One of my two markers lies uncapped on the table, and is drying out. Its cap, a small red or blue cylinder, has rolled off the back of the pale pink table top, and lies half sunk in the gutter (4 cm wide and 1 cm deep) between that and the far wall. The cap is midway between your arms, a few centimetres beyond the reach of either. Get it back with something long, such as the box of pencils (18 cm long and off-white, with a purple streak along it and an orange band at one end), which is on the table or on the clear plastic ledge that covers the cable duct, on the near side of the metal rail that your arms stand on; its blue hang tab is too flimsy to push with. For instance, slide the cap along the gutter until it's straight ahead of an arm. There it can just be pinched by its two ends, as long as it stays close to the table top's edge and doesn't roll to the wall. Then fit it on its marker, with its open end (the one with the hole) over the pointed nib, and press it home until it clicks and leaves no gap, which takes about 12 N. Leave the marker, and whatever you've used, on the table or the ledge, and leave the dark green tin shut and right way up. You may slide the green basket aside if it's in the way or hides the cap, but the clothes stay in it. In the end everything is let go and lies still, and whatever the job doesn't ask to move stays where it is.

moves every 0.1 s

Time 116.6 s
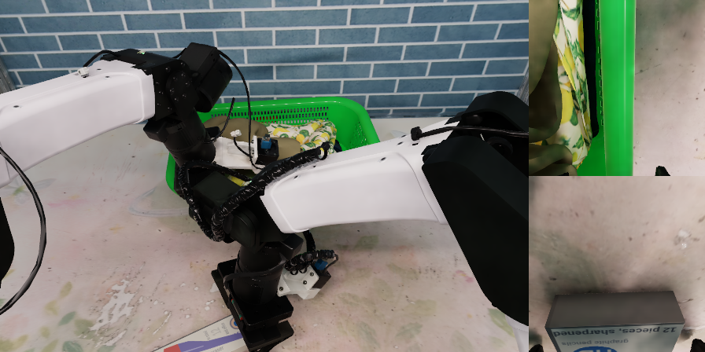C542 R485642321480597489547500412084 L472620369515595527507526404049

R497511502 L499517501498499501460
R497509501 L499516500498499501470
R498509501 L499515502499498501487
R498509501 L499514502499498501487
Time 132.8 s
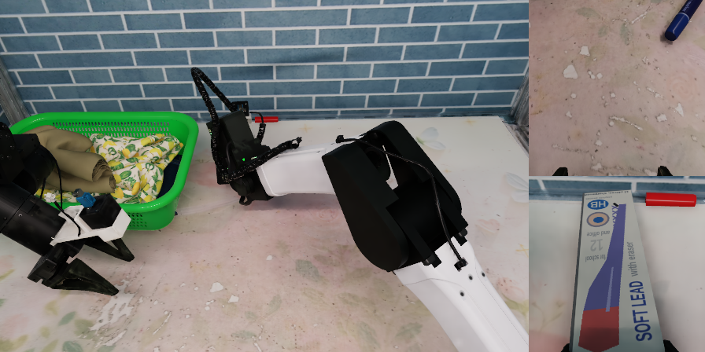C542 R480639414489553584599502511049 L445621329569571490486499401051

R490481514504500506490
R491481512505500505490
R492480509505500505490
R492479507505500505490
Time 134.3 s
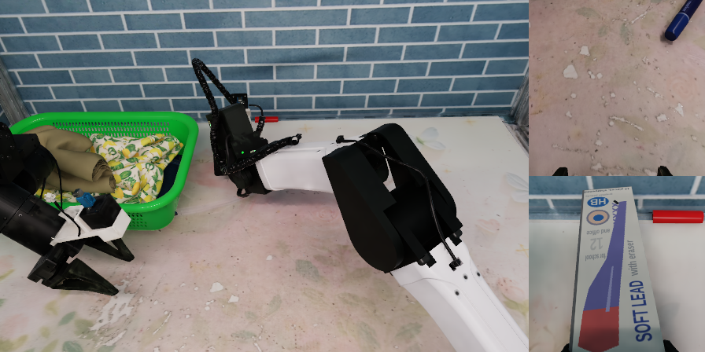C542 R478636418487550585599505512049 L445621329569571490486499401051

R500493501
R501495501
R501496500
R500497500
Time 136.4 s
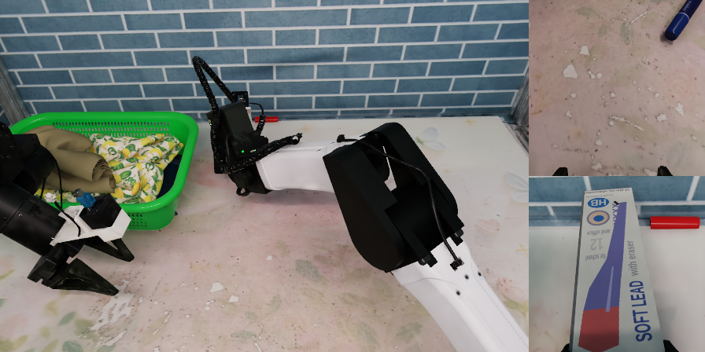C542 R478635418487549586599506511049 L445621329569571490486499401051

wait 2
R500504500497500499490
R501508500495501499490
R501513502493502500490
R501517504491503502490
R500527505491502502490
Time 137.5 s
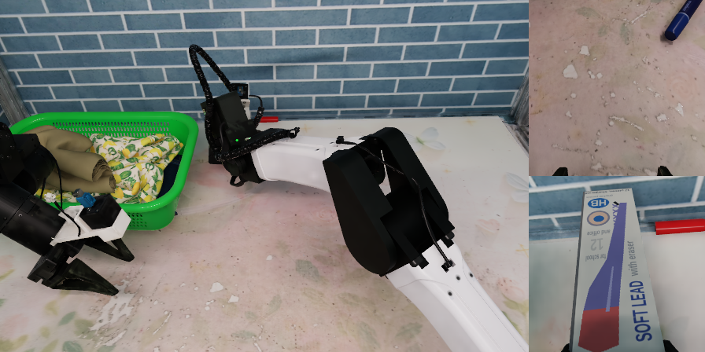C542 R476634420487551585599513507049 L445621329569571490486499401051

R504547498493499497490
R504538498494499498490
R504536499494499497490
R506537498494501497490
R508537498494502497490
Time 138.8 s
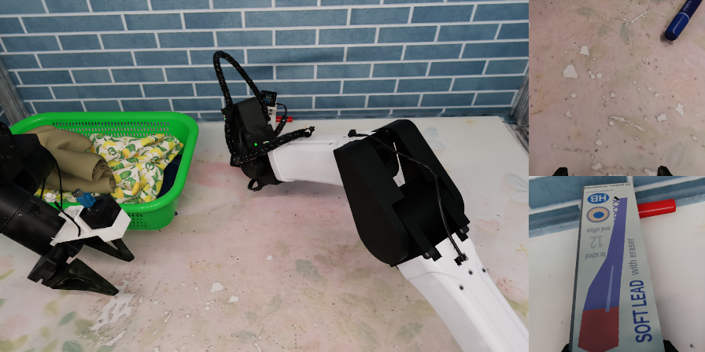C542 R491638421499554584598515491049 L445621329569571490486499401051

R547512501496502499490 L517503500502501498500
R542512501496500500490 L526505498503502497500
R538511500497499500490 L535504496503502495500
R536511500497498499490 L541502495503501493500
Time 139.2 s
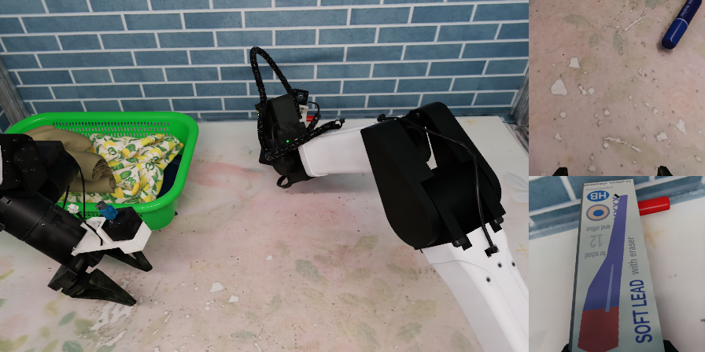C542 R505638422502555584598516487049 L452625327569571486482499402051

R535512499497497499490 L545499496504500492500
R536511500496497499490 L546495498504500491500
R537512500496497500490 L547494499504500490500
R537512500496497500490 L547493499504500489500
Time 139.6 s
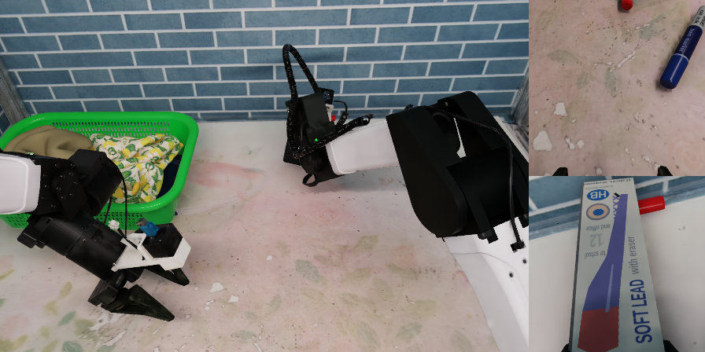C542 R516638422502556583598516487049 L465627323571569484478499402051

R537513499496497499490 L547493497503500489500
R536513499496497499490 L548491496503500489500
R535513498496496499490 L548488496503500488500
R535513498496496500490 L548487496502500488500
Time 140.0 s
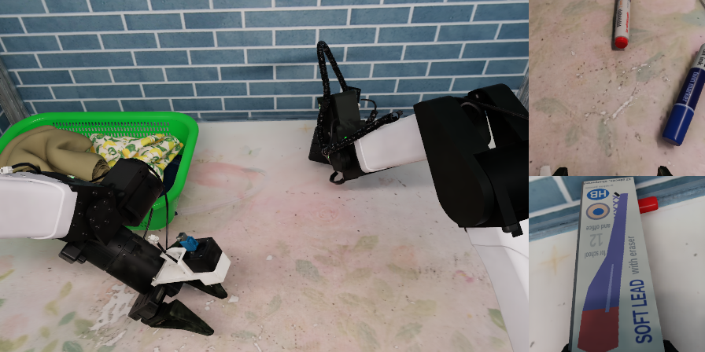C542 R528638422502556583598517486049 L479629319574565481475500403051

R533514497495496500490 L548487496502500488500
R530514497495496500490 L549486496502500488500
R521515496495496499490 L549489495501501488500
R514515495495496499490 L549492495500501488500
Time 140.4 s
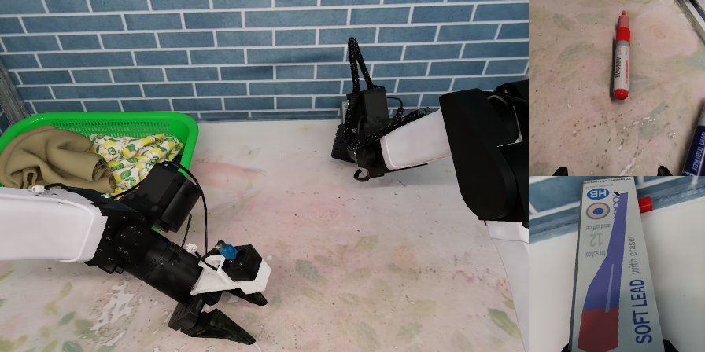C542 R538638423502556582597518486049 L492627315578560480473502404051

R504513495497497499490 L547498494499501489500
R499511495498497499490 L545501494499501490500
R497511495498497499490 L533499497500501491500
R493505494499498496490 L529499497500500492500
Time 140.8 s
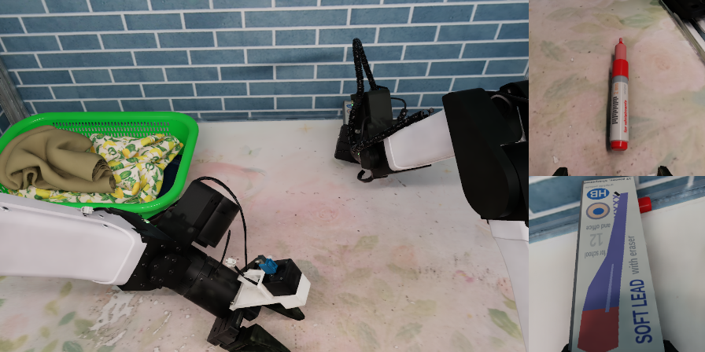C542 R539638423502556583598518486049 L503630312580556477472500404051

R490501493500498494490 L525500498500500492500
R488499492500499494490 L523500496500501493500
R489495493501499492490 L517501496499501494500
R494493494501500491490 L512499498500501495500
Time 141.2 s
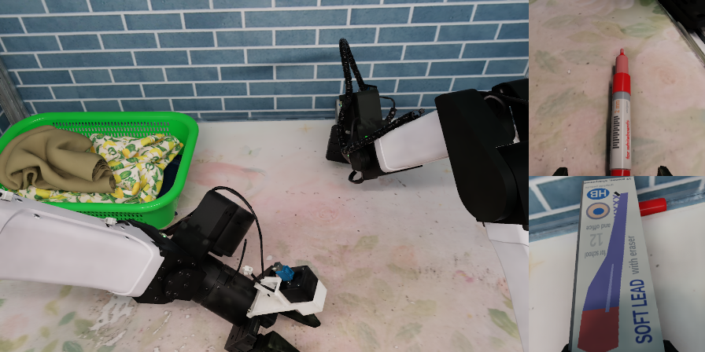C542 R534636421503555584598513488049 L508632311581554476472499404051

R498494494501500490490 L510497498500501496500
R500496494500501490490 L509498497500501496500
R501499494499501491490 L509497497500501496500
R501500494499500491490 L508496498501501496500
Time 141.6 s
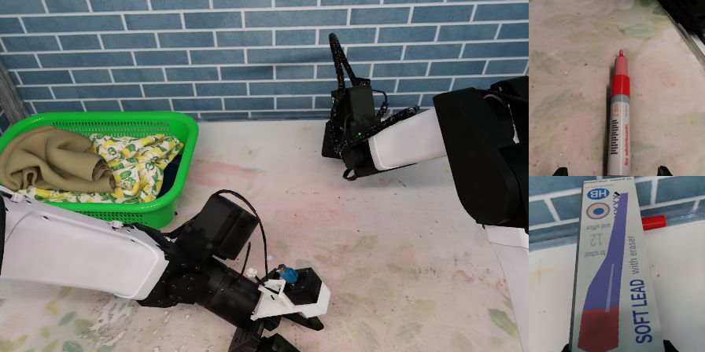C542 R533632421507552585599507488049 L509633310581553475472497404051

R501501494499500491490 L506495499501501496500
R501501494498500491490 L506495499501501496500
R501504495498500493490 L506495500502501496500
R501506496498500495490 L506495500502501496500
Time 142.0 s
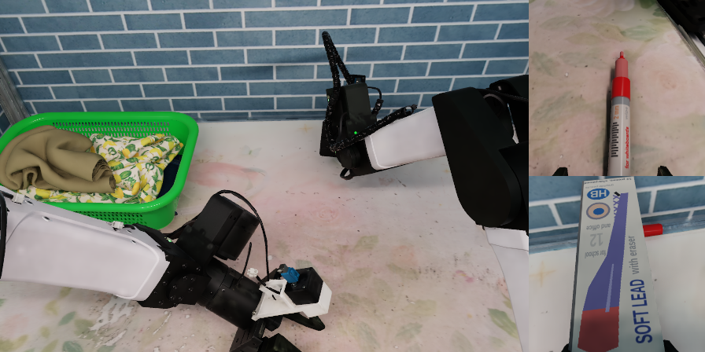C542 R532630420510550586599502487049 L510633310581553475472498404051

R502508496497500496490 L505496499501501496500
R502508496497500497490 L503497499501501497500
R502508496497499497490 L501499499
R502508497497499497490
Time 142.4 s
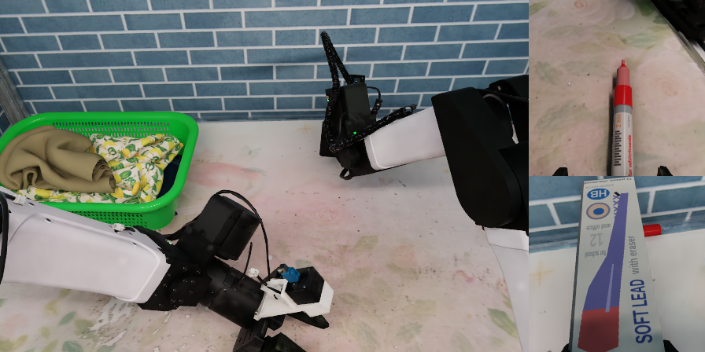C542 R533630420511550586599501487049 L511632310583551475471500404051

R501508497497499498490
R501507497
R501505498
R501504499
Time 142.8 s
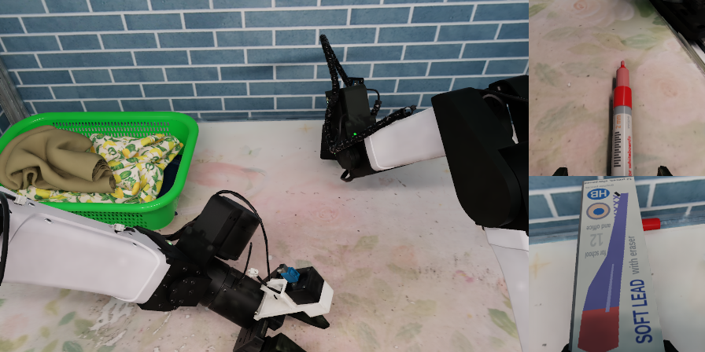C542 R533631419511552585599499488049 L511632310583550475471500404051

R500502500
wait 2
R496501499
R492501498501499500490
R483503493502497500490
R474504489502496500490
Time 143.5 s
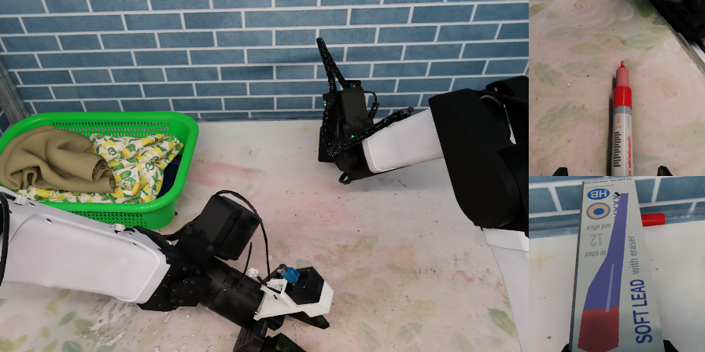C542 R531633418510553584599498490049 L511632310583550475471500404051

R465505484503495500490
R461501484504495501490
R465502486504496501490
R471504489503497501490
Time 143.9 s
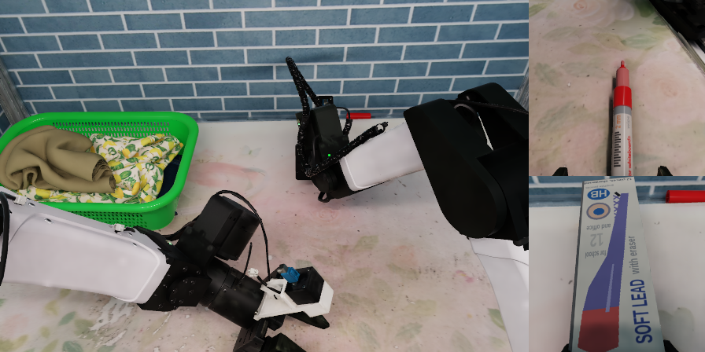C542 R519636412504553585600497497049 L511632310583550475471500404051

R483507494502499502490
R491514497500501502490
R498520499498502501490
R500524500497502501490
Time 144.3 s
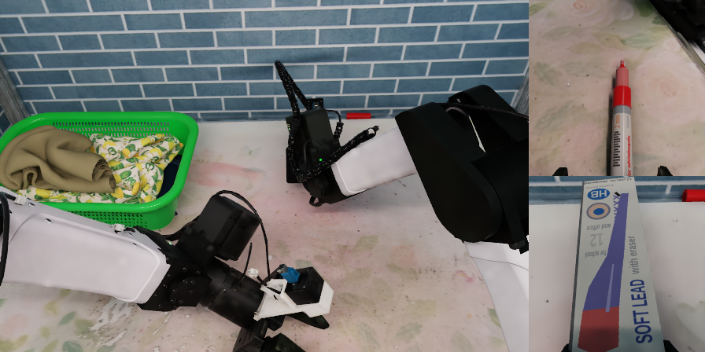C542 R514636410501552585600498500049 L511632310583550475471500404051

R500526501497502501490
R500527501497502500490
R500523501
R499517502
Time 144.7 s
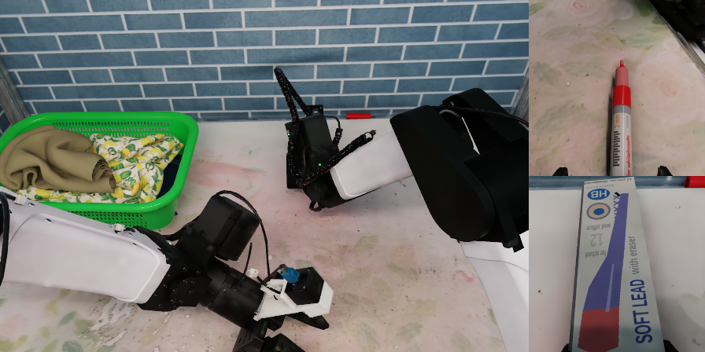C542 R515639409502554584600497499049 L511632310583551475471499404051

R499514502499501501532
R499513502499501501532
R499514502499501501522
R499514502
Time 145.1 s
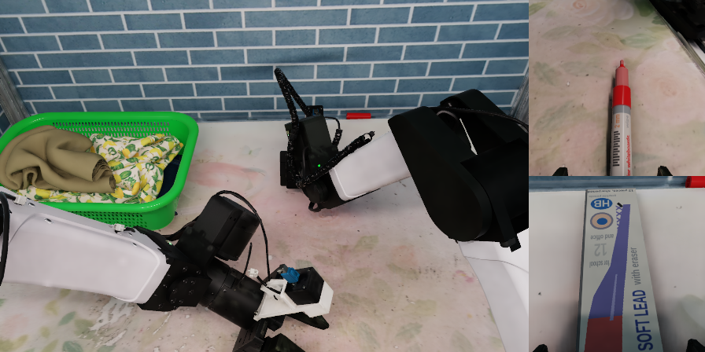C542 R514640410502554584600498499079 L511632310583551475471499404051

R500512501
R500506500
R500499500501500500500
R500495500502500500500
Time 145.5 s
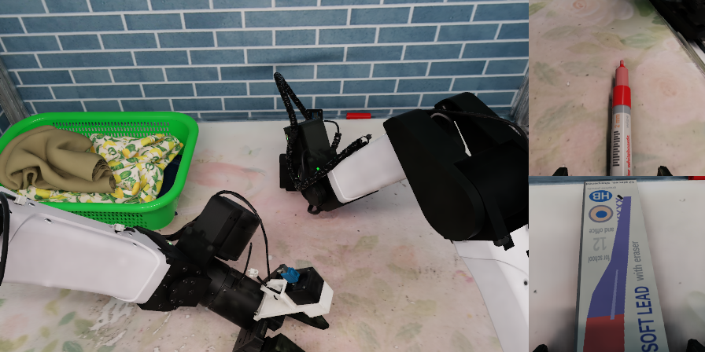C542 R514642410502554584600499498079 L511632310583551475471499404051

R500486500505500500500
R500478500507500500500
R501470499509500500500
R503463499510500499500
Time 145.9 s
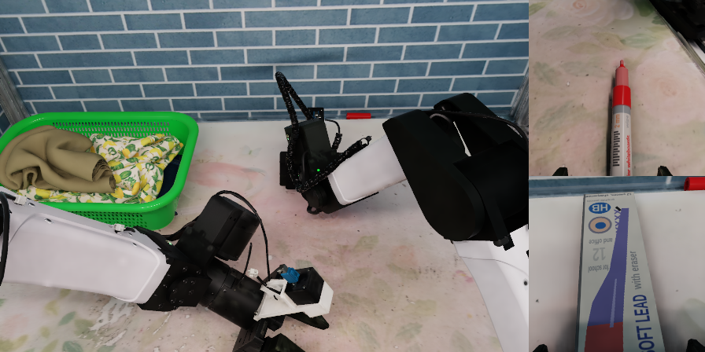C542 R515641411503550586600500497079 L511632310583551475471500404051

R507458504510499499500
R510452510510499499500
R517456519509499499500
R524463525507499499500
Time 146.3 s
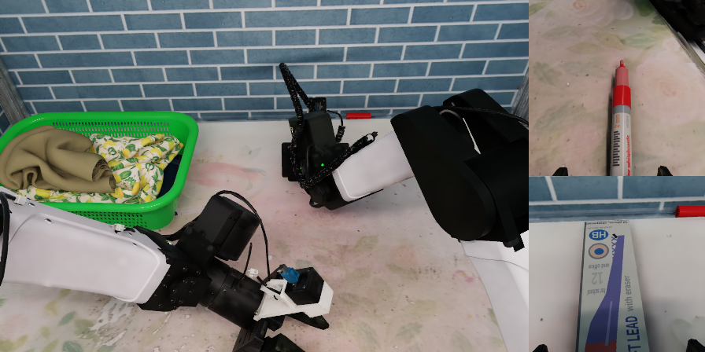C542 R517634413503545589600498497079 L511632310583551475471500404051

R529468532506498500500
R528473535505497500500
R524483533503495499500
R521495531501494498500
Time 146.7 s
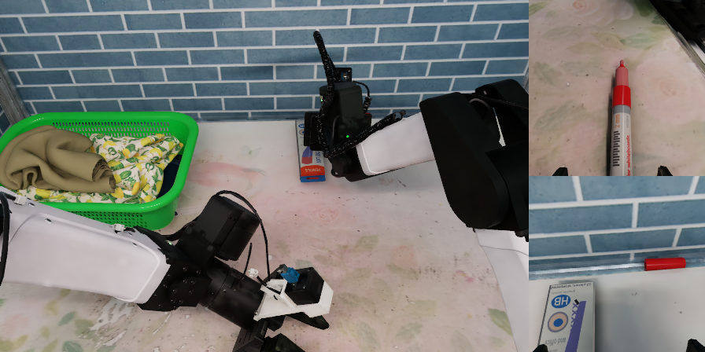C542 R527624425504538593600501495079 L511632310583551475471500404051

R520507529498494498500
R522512528497494497500
R521512526498494498500
R518510522499494498500
